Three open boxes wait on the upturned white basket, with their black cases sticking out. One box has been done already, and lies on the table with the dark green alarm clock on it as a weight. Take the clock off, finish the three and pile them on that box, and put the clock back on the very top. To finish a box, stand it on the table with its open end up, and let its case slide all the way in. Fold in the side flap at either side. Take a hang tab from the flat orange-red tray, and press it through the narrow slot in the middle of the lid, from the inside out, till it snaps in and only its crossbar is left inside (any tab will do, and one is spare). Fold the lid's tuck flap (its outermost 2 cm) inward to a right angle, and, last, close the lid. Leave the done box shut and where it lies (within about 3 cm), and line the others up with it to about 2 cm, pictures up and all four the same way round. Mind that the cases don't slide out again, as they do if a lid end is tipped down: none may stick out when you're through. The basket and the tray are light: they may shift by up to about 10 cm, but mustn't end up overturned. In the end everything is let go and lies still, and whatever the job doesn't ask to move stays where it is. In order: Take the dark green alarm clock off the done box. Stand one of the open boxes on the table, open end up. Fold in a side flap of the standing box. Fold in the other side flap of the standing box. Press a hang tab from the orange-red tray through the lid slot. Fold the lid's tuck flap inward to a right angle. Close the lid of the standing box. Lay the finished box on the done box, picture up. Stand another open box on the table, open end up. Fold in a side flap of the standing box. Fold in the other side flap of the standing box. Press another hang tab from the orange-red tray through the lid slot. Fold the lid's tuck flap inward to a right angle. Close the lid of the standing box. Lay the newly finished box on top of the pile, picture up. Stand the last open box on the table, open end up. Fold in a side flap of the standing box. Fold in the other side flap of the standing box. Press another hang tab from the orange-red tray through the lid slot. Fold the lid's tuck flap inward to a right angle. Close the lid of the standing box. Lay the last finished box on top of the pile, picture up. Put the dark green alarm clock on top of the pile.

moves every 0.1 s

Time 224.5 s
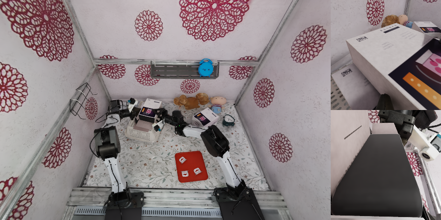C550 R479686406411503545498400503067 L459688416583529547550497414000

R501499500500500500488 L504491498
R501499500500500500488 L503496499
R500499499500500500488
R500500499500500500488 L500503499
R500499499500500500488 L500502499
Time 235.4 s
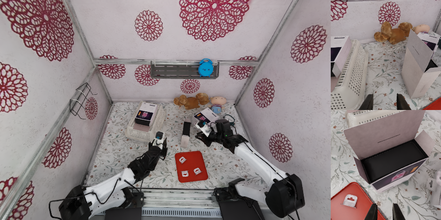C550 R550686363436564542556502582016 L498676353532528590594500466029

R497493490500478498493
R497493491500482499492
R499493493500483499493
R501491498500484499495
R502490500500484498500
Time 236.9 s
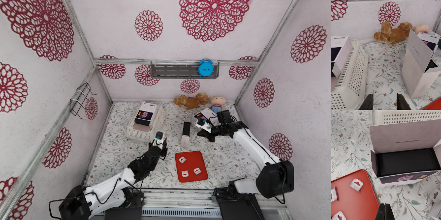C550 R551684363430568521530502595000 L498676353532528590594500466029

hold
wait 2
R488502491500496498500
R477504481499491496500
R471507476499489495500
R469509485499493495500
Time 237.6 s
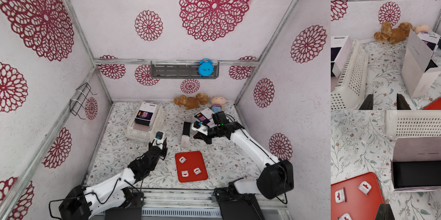C550 R543684357428569512520503598000 L498676353532528590594500466029

R471512498500498495500
R471513510500501496500
R470514517501503497500
R480510517502505498500
R489506514502505498500
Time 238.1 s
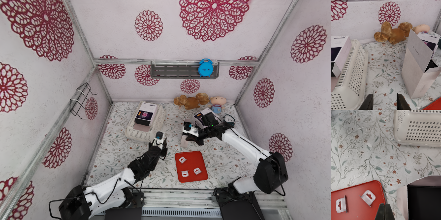C550 R533688356430571508515504599000 L498676353532528590594500466029

R497502515502505498500
R499502516502504498500
R500503517501504498500
R501504517501503498500
R502505517501503498500
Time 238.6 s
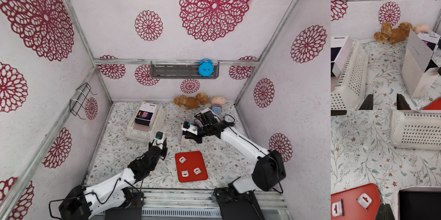C550 R532686360430570510517503599000 L498676353532528590594500466029

R504505518501503498500
R505505517501502498500
R504505516
R503508514
R502511512
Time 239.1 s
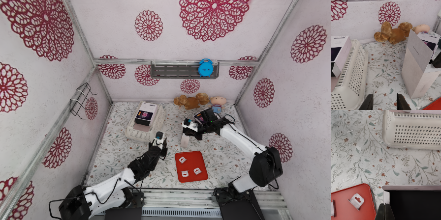C550 R533687365430570512518502598000 L498676353532528590594500466029

R501513511
R501513512
R500511511
R500509511
R502492518
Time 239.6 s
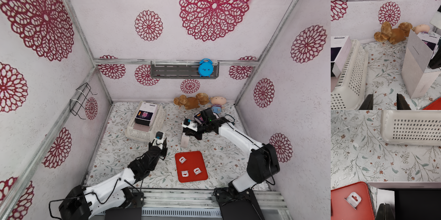C550 R534690367431572511518503598000 L498676353532528590594500466029

R504478526
R508475537
R511483537
R511500525495499498500
R510508524493499497500
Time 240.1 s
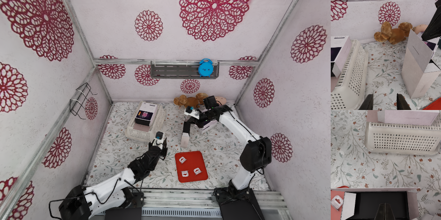C550 R537679383430570516520498598000 L498676353532528590594500466029

R509508525494499497500
R507505522496499498500
R507507521496499499500
R506510518495499499500
R504510520496499499500
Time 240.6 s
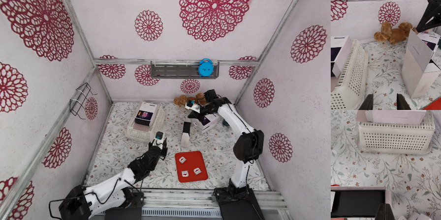C550 R539677393430570515519499598000 L498676353532528590594500466029

R504512516496499498500
R503515511496499498500
R501517508496499499500
R501518506496500499500
R501519507496500499500
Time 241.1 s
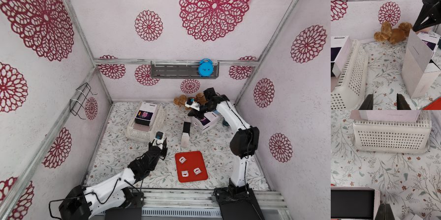C550 R540679397431571513519500598000 L498676353532528590594500466029

R501517508497500499500
R501517509
R501516509
R501514507
R501512505
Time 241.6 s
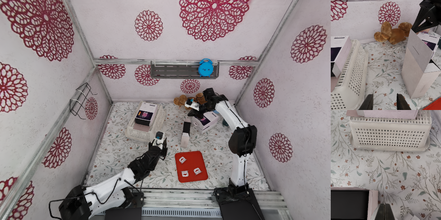C550 R540682399431571512518501598000 L498676353532528590594500466029

R501511503
R500510503
R500510503
R500510503
R500509503
R501507502
R500503502
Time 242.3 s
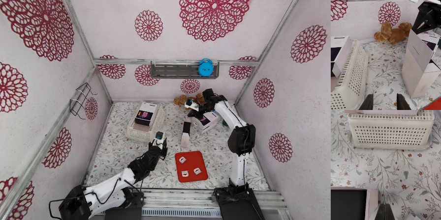C550 R540684400431572511519503598000 L498676353532528590594500466029

hold
hold
hold
R499503499
R499506497
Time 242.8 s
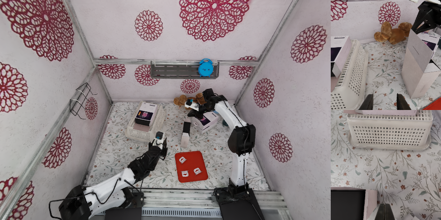C550 R540684401431571512519502598000 L498676353532528590594500466029

R498509496
R498511493
R497504492
R497497490
R497491489
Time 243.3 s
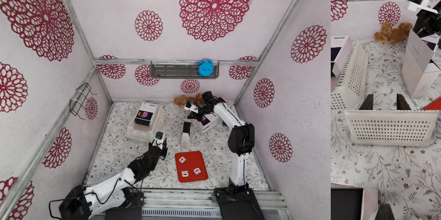C550 R540690400431572510519504598000 L498676353532528590594500466029

R497487487
R497484487
R497483487
R496485487
R497488486
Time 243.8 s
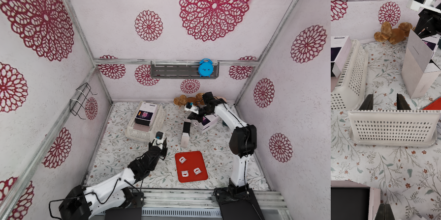C550 R540689397431572511519503598000 L498676353532528590594500466029

R496491485
R496493484
R495494485
R495494485
R495494486
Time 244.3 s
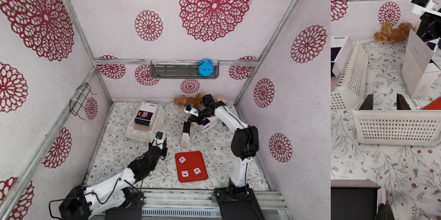C550 R539691393431572510518504598000 L498676353532528590594500466029

R496494487
R497493489
R497495489
R496498488
R496499488
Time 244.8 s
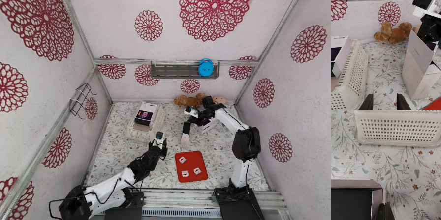C550 R539692392430571511518502598000 L498676353532528590594500466029

R497497489
R498495491
R499495491
R499495491
R499495491
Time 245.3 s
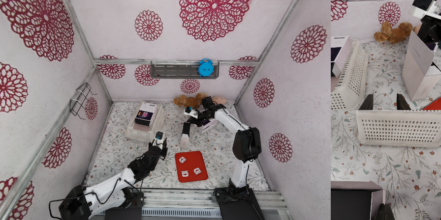C550 R538692391430571511518502598000 L498676353532528590594500466029

R499496492
R500497495
R502499498
R502501499
R502502500
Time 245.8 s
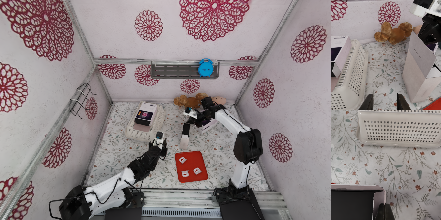C550 R538690389431571512519502598000 L498676353532528590594500466029

hold
hold
hold
hold
hold
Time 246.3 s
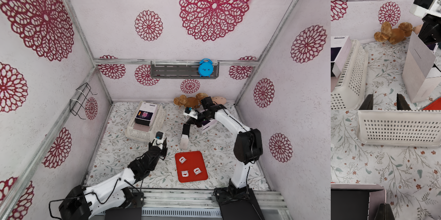C550 R538690389431572512519502598000 L498676353532528590594500466029

hold
hold
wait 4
R500492499
R500483498
R500483495
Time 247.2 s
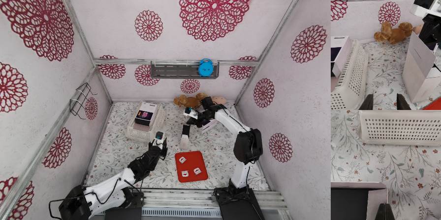C550 R538690388432572510519504598000 L498676353532528590594500466029

R499484494
R498488493
R497490492
R497497493
R496502496
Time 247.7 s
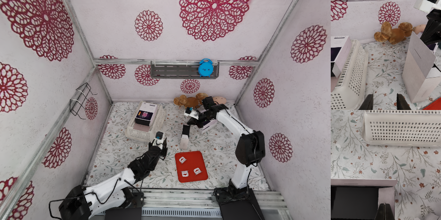C550 R538688385432572510519504598000 L498676353532528590594500466029

R497505500
R497505502
R496502503503501501500
R496502503503501501500
R496501503504501501500
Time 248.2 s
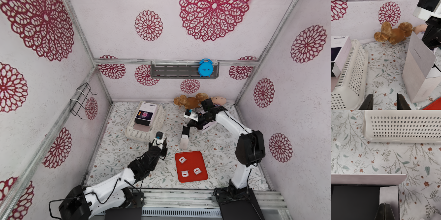C550 R538691384432572510519505598000 L498676353532528590594500466029

R496499503504500501500
R496499503503500501500
R496499503
R496499503
R497499503
R497499503
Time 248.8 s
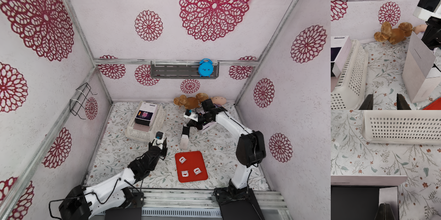C550 R538691385431572511519503598000 L498676353532528590594500466029

R497499502
R498499502
hold
hold
hold
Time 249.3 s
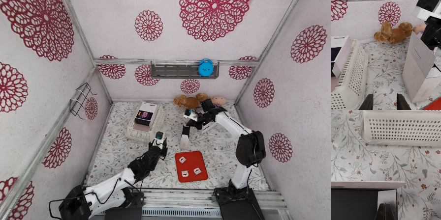C550 R537691385431571512519502598000 L498676353532528590594500466029

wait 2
R505487499
R509474498
R517467489500500500507
R523463479501499500507
R523472477501499500507
R524482469500499501511
